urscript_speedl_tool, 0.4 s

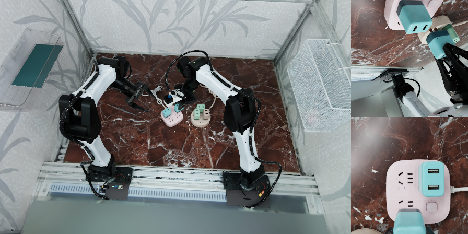R 22 805 488, -37 90 -21, -55 -3 83, 26. L -108 735 457, 72 66 -21, 54 -35 77, 62. Camera 922, 1 88 47, 100 -1 0

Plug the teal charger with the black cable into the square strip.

speedl(in_tool([0.003, 0.007, 0.033, 0.03, -0.02, -0.01]), a=5) # right
rq_move(255) # right
speedl(in_tool([0.002, -0.001, 0.001, 0.01, 0.00, 0.00]), a=5) # left
rq_move(83) # left
